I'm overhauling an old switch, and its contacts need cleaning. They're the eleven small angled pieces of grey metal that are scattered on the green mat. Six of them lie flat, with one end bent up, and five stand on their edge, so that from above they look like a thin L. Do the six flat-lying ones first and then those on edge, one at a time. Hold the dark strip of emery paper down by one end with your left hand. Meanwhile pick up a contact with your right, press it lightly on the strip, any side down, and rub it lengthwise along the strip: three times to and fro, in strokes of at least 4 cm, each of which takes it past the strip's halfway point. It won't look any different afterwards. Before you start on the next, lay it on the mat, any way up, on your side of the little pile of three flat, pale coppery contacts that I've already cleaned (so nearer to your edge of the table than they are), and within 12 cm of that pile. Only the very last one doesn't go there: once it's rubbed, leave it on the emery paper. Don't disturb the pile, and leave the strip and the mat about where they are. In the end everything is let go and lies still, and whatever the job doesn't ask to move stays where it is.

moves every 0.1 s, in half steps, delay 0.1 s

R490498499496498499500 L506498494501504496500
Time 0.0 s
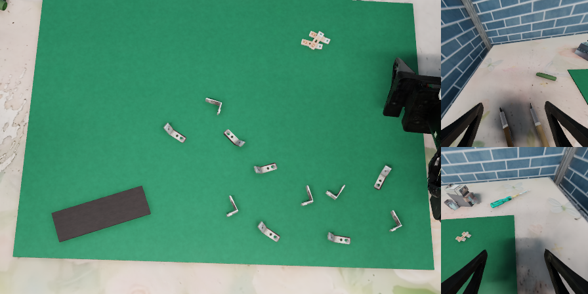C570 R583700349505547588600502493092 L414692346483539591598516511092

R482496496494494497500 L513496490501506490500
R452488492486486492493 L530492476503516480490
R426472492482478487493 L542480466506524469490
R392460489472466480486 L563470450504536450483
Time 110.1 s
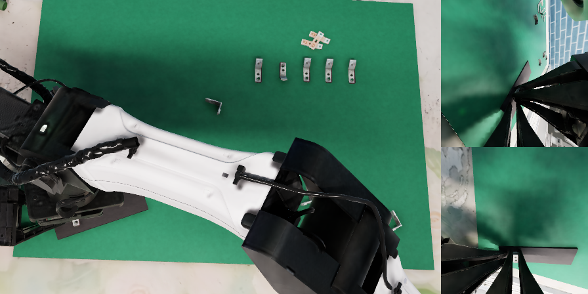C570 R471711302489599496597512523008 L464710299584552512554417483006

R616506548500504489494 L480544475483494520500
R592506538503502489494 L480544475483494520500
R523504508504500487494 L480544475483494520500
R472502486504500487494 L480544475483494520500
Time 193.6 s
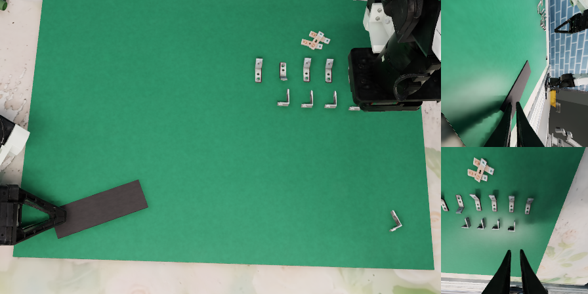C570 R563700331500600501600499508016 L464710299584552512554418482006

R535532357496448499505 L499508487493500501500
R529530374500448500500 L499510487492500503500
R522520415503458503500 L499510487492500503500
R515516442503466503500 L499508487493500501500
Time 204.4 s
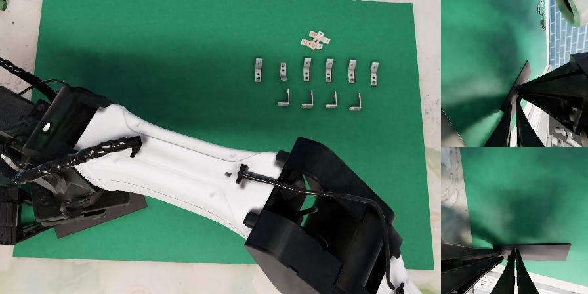C570 R470711301492600497597508523001 L464710299584552512554418483006

R490508493 L482544473483494520500
R538508513 L482544473483494520500
R582508531499502496500 L482544473483494520500
R612508541 L480544472480494520500
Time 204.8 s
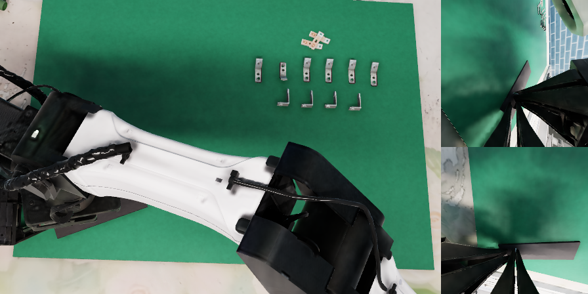C570 R470711300490599497597510522001 L464710299584553512554418483006

R632508552499500490500 L480544472480494520500
R613506548501498487500 L482544473482494518500
R589506535503498489500 L482544473482494518500
R548506517504496487500 L482544473482494518500
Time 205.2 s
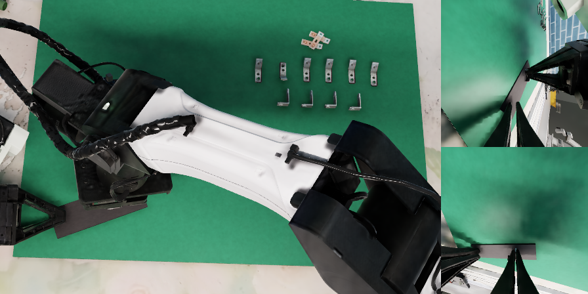C570 R483711306488599495597513520001 L464710299584553512554418483006

R524506504504496487500 L482544473482494518500
R520506503503498486500 L480544472482494518500
R521506504504498487500 L480544472480494520500
R520506506503500489500 L480544472480494520500
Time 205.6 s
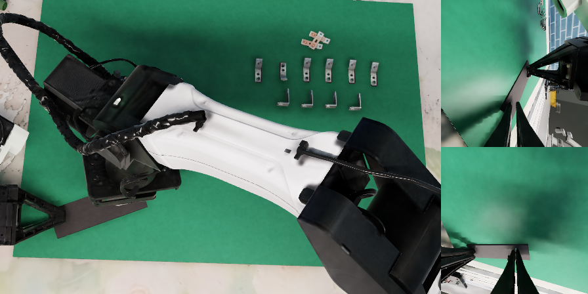C570 R485711307488599495597513520001 L464710299584552512554418483006

R520506506503500489500 L482544473483494520500
R520506506503500489500 L482544473483494520500
R520506506503500489500 L482544473483494520500
R520506506503500489500 L480544472480494520500
R518506504503500489500 L480544472480494520500
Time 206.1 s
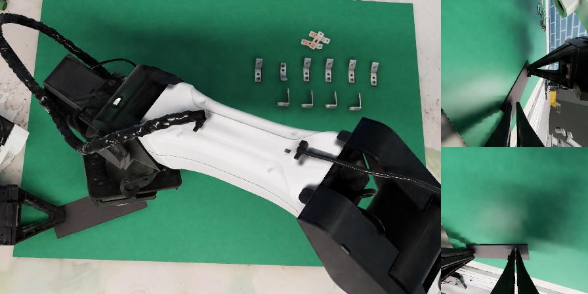C570 R485711307489599495597512520001 L464710299584553512554418483006

R517506506501500490500 L482544473482494518500
R514506503501498493500 L482544473483494520500
R508504500 L482544473483494520500
R507506499 L482544473480494520500
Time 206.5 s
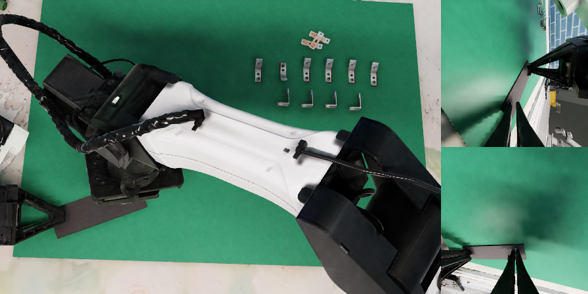C570 R486711307491600496597509521001 L464710299584552512554418483006

R507506499 L480544472480494520500
R501492499 L482544473482494518500
R496478496 L482544473483494520500
R483478492 L484538476483496517500
